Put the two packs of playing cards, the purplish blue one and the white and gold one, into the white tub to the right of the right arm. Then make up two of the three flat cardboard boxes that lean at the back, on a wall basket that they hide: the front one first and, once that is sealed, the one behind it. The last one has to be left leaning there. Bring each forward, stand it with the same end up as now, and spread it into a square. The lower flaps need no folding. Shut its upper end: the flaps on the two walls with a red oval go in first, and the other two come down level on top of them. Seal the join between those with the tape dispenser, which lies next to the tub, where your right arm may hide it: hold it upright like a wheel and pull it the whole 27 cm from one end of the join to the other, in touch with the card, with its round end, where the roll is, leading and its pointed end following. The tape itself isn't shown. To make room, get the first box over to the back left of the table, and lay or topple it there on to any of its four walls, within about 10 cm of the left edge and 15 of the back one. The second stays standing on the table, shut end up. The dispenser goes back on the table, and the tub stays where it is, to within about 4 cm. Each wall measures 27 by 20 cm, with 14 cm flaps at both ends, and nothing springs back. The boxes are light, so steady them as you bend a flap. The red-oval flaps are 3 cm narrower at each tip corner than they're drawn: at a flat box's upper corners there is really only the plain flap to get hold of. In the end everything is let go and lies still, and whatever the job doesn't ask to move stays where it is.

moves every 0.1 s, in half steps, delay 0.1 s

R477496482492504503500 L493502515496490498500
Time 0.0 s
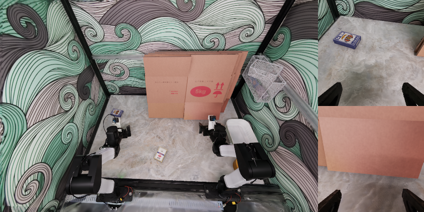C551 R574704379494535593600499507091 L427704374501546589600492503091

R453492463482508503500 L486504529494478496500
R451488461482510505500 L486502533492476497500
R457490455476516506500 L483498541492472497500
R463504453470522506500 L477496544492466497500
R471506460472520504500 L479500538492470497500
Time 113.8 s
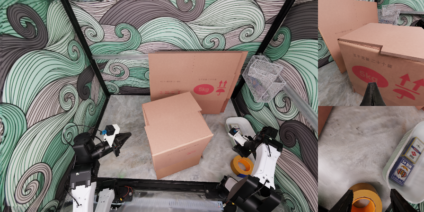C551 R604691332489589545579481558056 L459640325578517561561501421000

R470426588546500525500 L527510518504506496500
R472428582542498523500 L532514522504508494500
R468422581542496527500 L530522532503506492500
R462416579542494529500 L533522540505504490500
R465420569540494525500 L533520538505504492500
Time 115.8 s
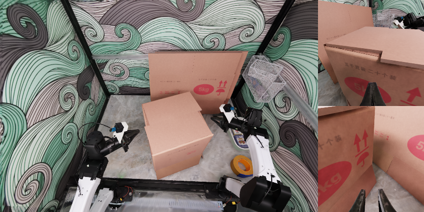C551 R565657360428532562565499576016 L468643331583509556556501417000

R460434495517476517500
R468440494517480515487
R470444494515480513487
R469446492515480511500
R473450492513482509500
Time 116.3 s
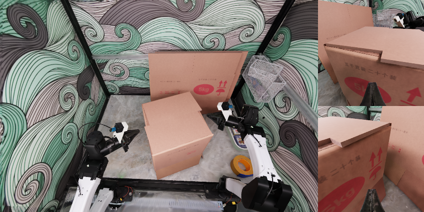C551 R558651359418523553555502584000 L468643331583509556556501417000

R477452494513486509500
R479452493515486507500
R481454493515486507500
R481456493515486507500
R484458495513488507500
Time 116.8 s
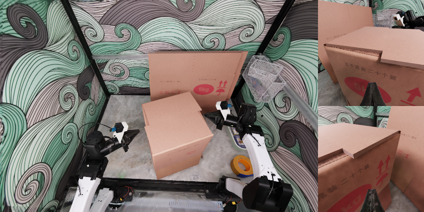C551 R554649357414519547549503587000 L468643331583509556556501417000

R488460497512490505500
R494464498512494503500
R496468498512494503500
R496468498512496501500
R496470498512496501500
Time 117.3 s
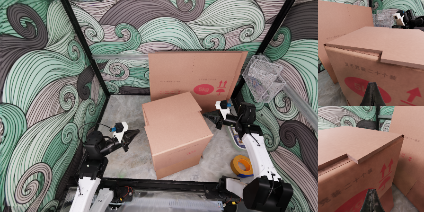C551 R552647357412517545546504588000 L468643331583509556556501417000

R498470498512496501500
R498472498510496501500
R498478498508496501500
R500488498
hold
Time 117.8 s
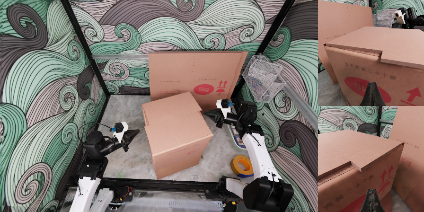C551 R552644357411514544545500590000 L468643331583509556556501417000

hold
hold
hold
R480502495500494498500 L522500504
R457502491500486498500 L543500509
R453502487500484498500 L545498511
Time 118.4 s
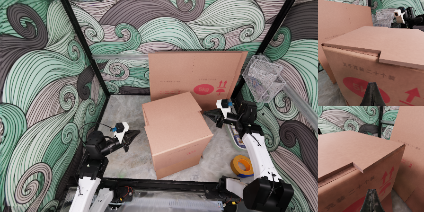C551 R550643356410513542542500591000 L471644330584510553554501416000

R465504490500488500500 L529494518502492500500
R479506493498494500500 L515488519504486498500
R479508491498494500500 L513486515506488498500
R471508484498490500500 L519486511506490498500
R464506474496484502500 L523488506506494498500
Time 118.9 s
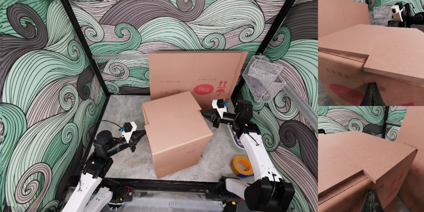C551 R546643356409514539539497592000 L477645331583512554554500416000

R462482471496482502500 L520464505
R461456465494480504500 L518442501
R459432461494478504500 L516418497504506498500
R459416455496474506500 L514396495508506495500
R457420457495472508500 L510390499512510493500
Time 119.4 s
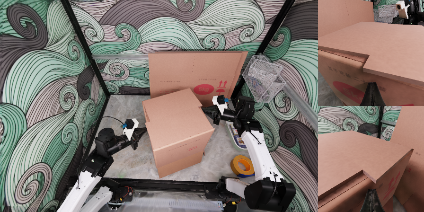C551 R547637359412517544544496590000 L478641333580515558559498419000

R455432463493472509500 L509394507512512493500
R452456475491474509500 L506420528512516493500
R453472485491474509500 L505442538512520493500
R452484495493476509500 L507458544512526495500
R450488504495478508500 L511458545516532495500
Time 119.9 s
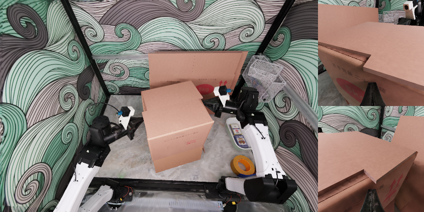C551 R545627361411516542543497590000 L474631341578517560561495421000

R451486510498480506500 L513444541522538492500
R451482514502480506500 L515432535529540492500
R451478516504482506500 L518426531533542492500
R453482519506484506500 L522416525537544491500
R455486521504486504500 L522418527537544491500
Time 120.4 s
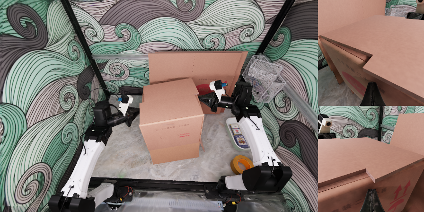C551 R542627369410516541541501591000 L470636359581521555558488419000

R454488523504486504500 L520424527535544491500
R455496519504486504500 L521438519534542494500
R457506515504486504500 L523450510532540494500
R460524505504486502500 L527470490530536496500
R464540497504486502500 L530486478530532496500
